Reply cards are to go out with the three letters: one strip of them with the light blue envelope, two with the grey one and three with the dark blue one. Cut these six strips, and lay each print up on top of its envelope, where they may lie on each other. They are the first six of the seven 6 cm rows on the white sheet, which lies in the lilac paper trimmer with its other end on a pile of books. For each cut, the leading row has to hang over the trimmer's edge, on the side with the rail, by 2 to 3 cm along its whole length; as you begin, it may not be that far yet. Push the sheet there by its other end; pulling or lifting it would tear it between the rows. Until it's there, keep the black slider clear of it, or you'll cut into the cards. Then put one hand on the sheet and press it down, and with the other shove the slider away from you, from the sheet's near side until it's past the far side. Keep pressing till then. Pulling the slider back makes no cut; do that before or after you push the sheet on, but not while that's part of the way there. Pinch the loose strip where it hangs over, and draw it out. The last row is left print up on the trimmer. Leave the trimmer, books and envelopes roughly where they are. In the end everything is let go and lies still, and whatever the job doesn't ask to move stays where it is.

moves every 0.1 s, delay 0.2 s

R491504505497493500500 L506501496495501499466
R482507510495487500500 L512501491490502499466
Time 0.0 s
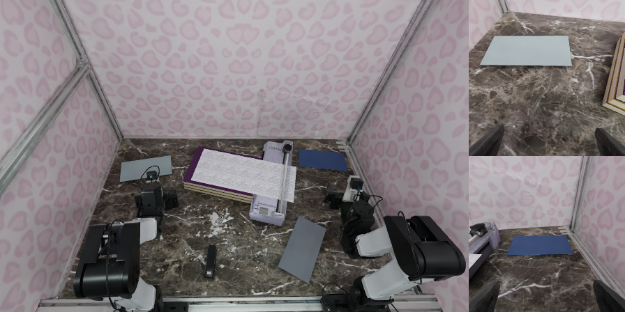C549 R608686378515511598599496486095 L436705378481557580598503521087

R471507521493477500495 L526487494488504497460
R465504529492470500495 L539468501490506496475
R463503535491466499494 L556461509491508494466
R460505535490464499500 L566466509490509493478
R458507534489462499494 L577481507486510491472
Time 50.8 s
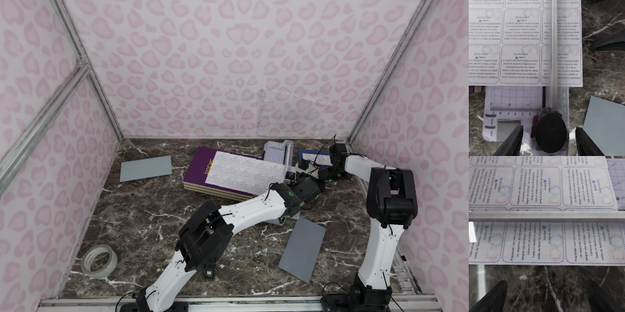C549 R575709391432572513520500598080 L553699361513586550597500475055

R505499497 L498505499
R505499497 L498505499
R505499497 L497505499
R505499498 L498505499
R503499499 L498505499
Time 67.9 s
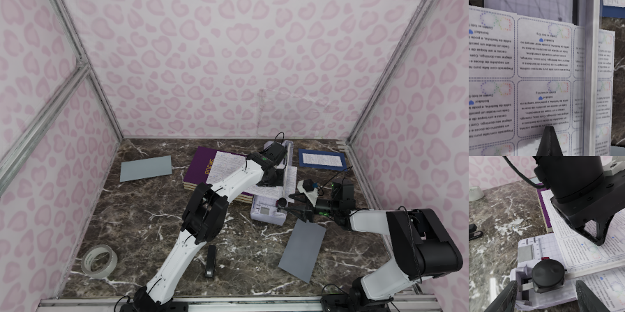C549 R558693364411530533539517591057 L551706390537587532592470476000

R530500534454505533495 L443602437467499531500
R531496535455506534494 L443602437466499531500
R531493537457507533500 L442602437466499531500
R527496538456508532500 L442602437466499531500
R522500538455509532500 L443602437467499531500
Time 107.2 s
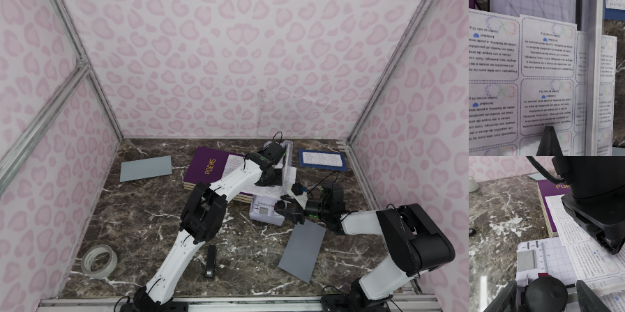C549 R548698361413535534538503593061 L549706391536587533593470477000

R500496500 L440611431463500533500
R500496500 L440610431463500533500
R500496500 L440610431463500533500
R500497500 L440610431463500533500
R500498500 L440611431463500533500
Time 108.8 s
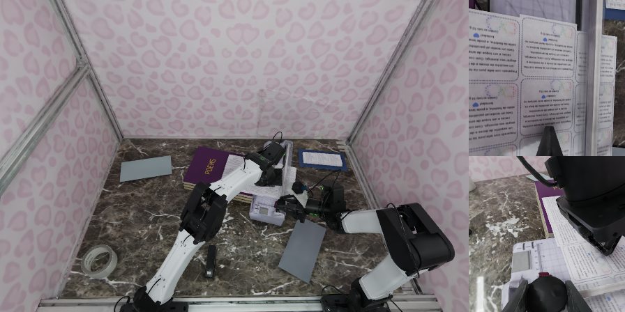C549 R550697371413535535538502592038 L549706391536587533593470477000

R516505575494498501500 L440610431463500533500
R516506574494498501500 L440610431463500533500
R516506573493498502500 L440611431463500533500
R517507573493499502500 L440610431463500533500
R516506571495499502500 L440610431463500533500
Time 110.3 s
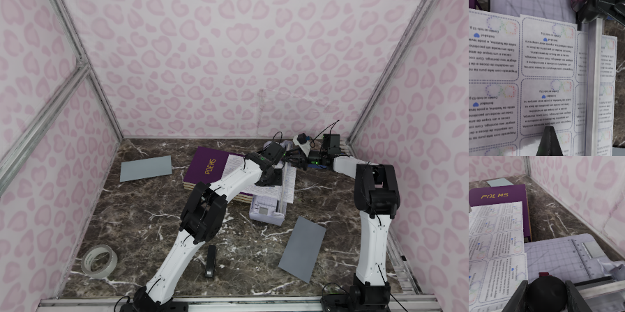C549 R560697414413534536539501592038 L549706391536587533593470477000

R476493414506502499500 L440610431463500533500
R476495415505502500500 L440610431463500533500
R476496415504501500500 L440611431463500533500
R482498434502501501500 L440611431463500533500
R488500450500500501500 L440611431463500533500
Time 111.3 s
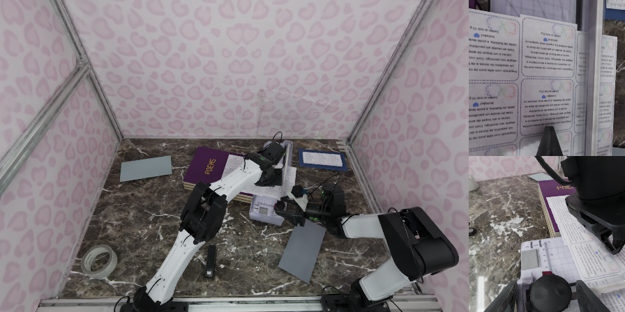C549 R547698359413536534538502593060 L549706391536587533593470477000

R528479507486499513500 L440611431463500533500
R531485519474501521492 L440610431463500533500
R530493526464502528492 L440610431463500533500
R530502533455504533492 L440610431463500533500
R530506535452505535500 L440611431463500533500
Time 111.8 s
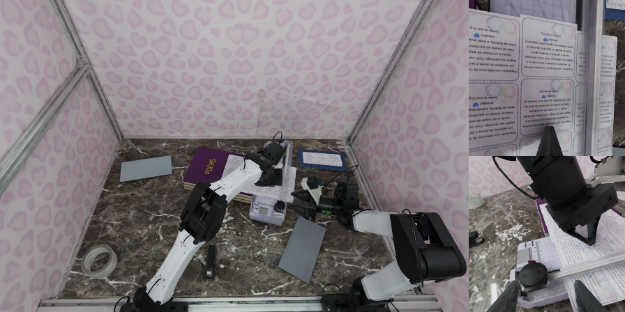C549 R561692367409526533540531586052 L549706391536587533593470477000

R531501537453506535494 L440611431463500533500
R532496540455506535500 L440610431463500533500
R528501541454507534500 L440610431463500533500
R524507540452508533500 L440610431463500533500
R512516539454507530490 L440611431463500533500
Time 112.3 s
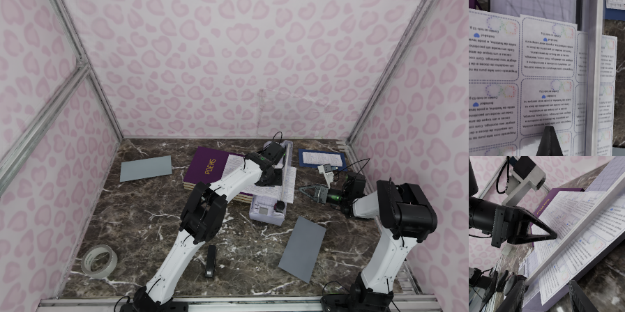C549 R572697383407507536525585546046 L549706391536587533593470477000

R503523540456507527490 L440611431463500533500
R490521531466505520489 L440611431463500533500
R480515522476504513494 L440610431463500533500
R477505510487501507500 L440610431463500533500
R481504507494500504500 L440610431463500533500
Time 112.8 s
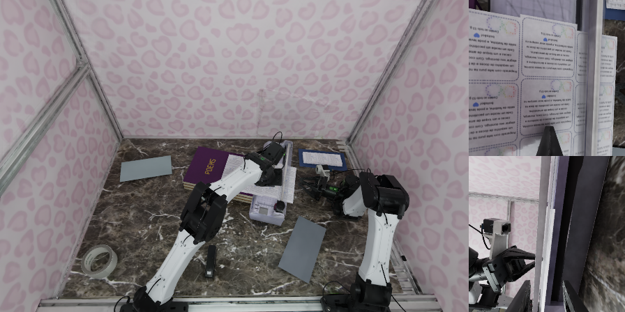C549 R570704393408500539502600503031 L549706391536587533593470477000

R493507506496502502500 L440611431463500533500
R499508506498503501500 L440611431463500533500
R503509506498503500500 L440610431463500533500
R503509505 L440610431463500533500
R503509504 L440610431463500533500
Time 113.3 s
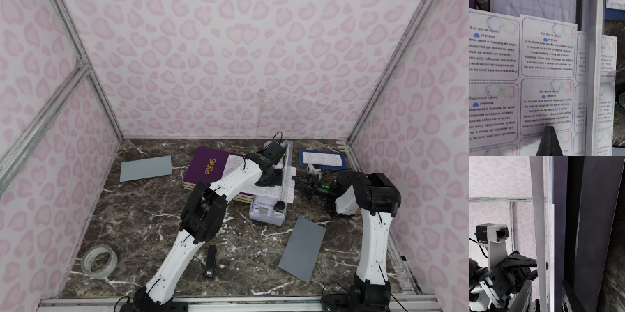C549 R566704394408500538500600499031 L549706391536587533593470477000

R503509504 L440611431463500533500
R503509504 L440611431463500533500
R502507503 L440611431463500533500
R501504501 L440610431463500533500
L440610431463500533500
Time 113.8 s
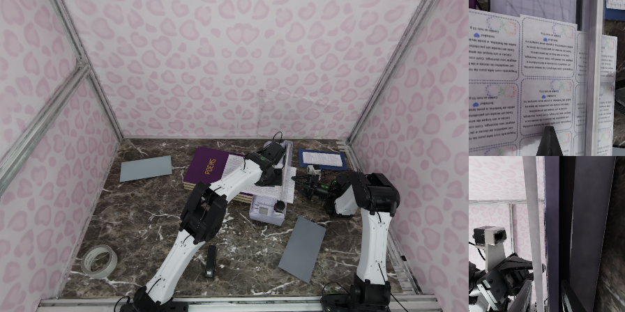C549 R566706395408500540500600498031 L549706391536587533593470477000

L440610431463500533500
L440610431463500533500
R500500500501500500470 L440611431463500533500
R500500500501500500470 L440611431463500533500
R502500500501500500488 L440611431463500533500
R504503499 L440610431463500533500
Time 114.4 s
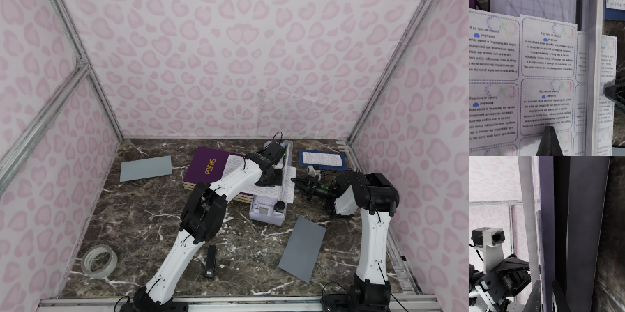C549 R566705395408500540500600501001 L549706391536587533593470477000

R514503497 L440610431463500533500
R524503495 L440610431463500533500
R539501493497502500500 L457587449472500524500
R547498491497503500500 L473563468481500516500
R547487495493509498500 L480547477486500512500
R545476499490515497500 L487533485490500508500
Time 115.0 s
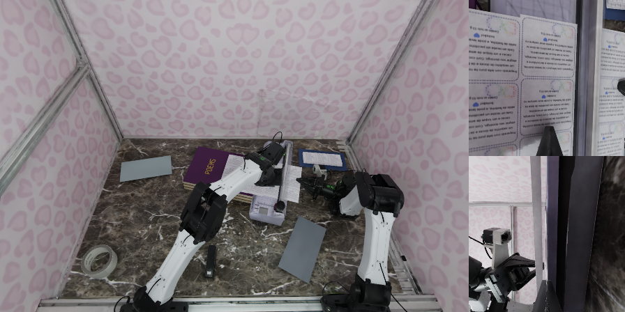C549 R576705395410500543500600501001 L549706391536587533593470477000

R539458515488524495500 L492516490494500505500
R535448530486532494500 L496500495498500502500
R534461540481538493500 L497480496501500499500
R536479543475543494500 L498460498504500497500
R538496546473545492500 L490460504505500498540
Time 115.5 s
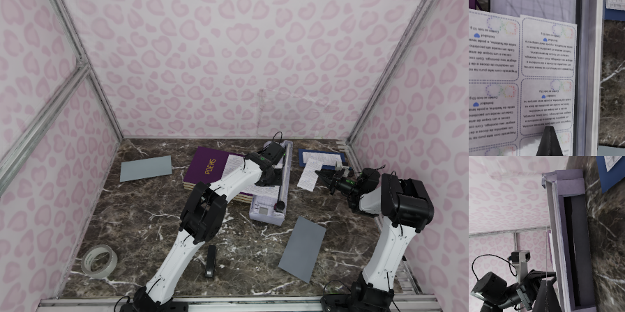C549 R592691402427512568503599486001 L549706391536587533593470477000

R539503545472546491500 L482464510506500501540
R541505544474547488500 L460478521506501507527
R545504541476548486500 L439490530506502514500
R546505539479547483500 L419495536506503519500
R547513536479547482500 L408493536507504523500
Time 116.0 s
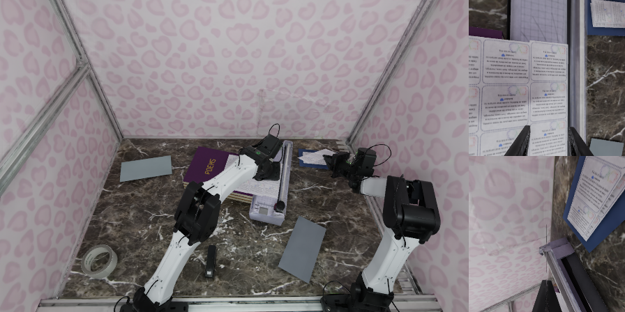C549 R604690422473542587501590456001 L541697396535586538593473475041

R543531525480540484500 L412490528505504522500
R537542514482534486500 L419489520503504520500
R528545502488524491500 L441501509498503515500
R519539499494516495500 L458515502494502511500
R511526497498509498500 L477527495492502508500
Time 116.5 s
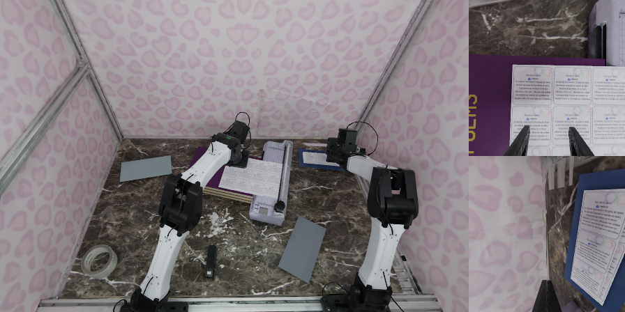C549 R616699435519560578497580440001 L508697410515589544597496476041

R505515498501506499500 L488536493491502507500
R502506499502504500500 L493542488488502507500
R501503499502503500500 L494547484486502507500
R500501500502502501500 L493545481486502507500
R499501500502502501500 L493537482487502506500
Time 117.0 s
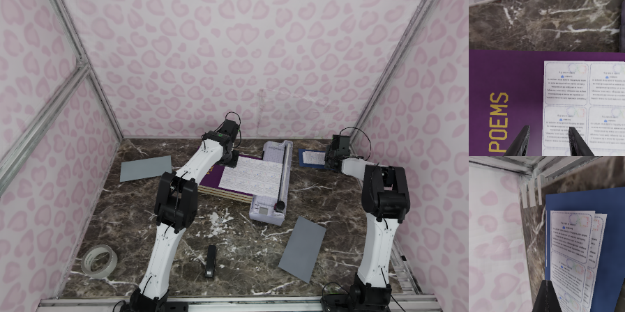C549 R619707434526562574496577436001 L502704409509593537597500476041

R499501500502502501500 L493533481488501505500
L493535480487501505500
R499502499 L491542475484501506500
R499502499 L489549469481501507500
L490549469481501507500
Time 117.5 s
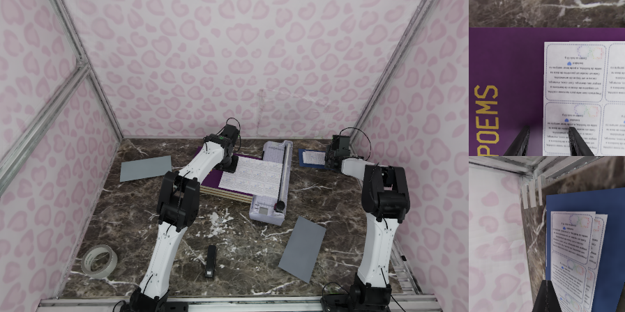C549 R619708433526562574495577437001 L501707407507594534597501476041

L490548471482501507500
L490548471482501507500
L490548471482501507500
L490548471482501507500
L490548471482501507500
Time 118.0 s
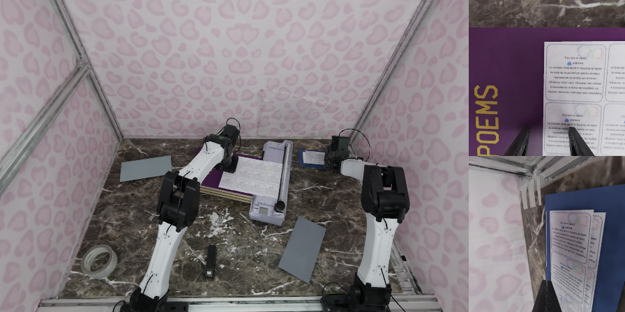C549 R619708434527561575494578438001 L501707407507594534597501476041

L490548471482501507500
L490548471482501507500
L496550467480502504500
R500501499 L501552464478503501500
R500504497 L507552463478503500493
R500506496 L511552462479503500493
R500503494501500500520 L516552461480502501490
R500499495501500500520 L519552461481502502494
R498487487502500500518 L523553460482503503500
R497474480503500500500 L525553461482503503500
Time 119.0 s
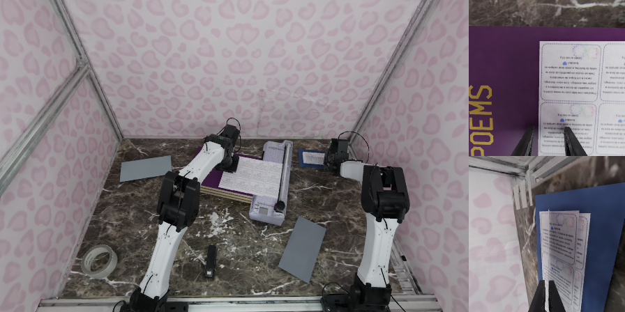C549 R619712431527563573494577436020 L503707407510594533597498476029

R493455472507497498509 L524554462483503504500
R489434472512494497507 L522554463483503504500
R482424476516488493509 L519554465484503504500
R476426479518482490506 L516554466484502505500
R475442482514481488500 L511555466483502505500
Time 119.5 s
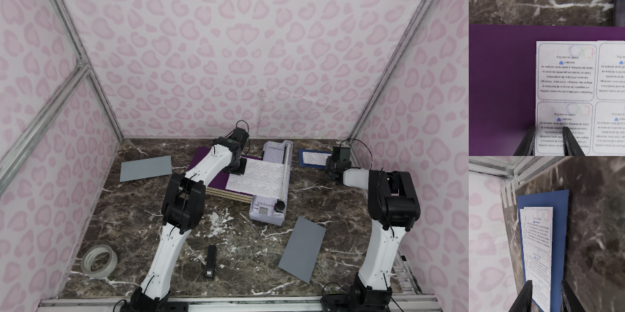C549 R616706417525562574497577436032 L511707404511593534597497476029

R477457483510481488500 L508555467483502505500
R485468492508486491500 L504555468482503505500
R491474498507491494500 L503555468482503506500
R495476503506494497500 L502555468482503506500
R496478504506496498500 L502555469482503506500
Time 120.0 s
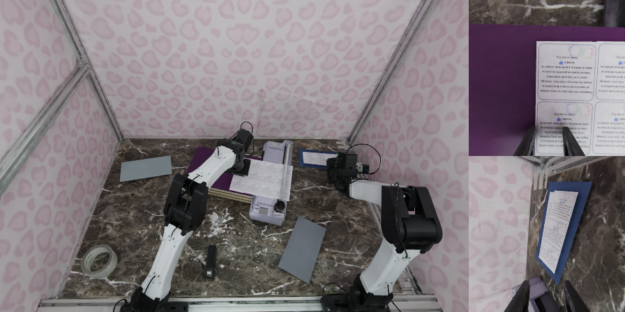C549 R610696410518554582516581443035 L514707404512593535597497476029

R496478504505496499500 L502555468482503506500
R496478504505496499500 L503555468482503506500
R497480503505497499500 L503555468482503506500
R498485503504498500500 L502555469482503506500
R499492502 L502555469482503506500
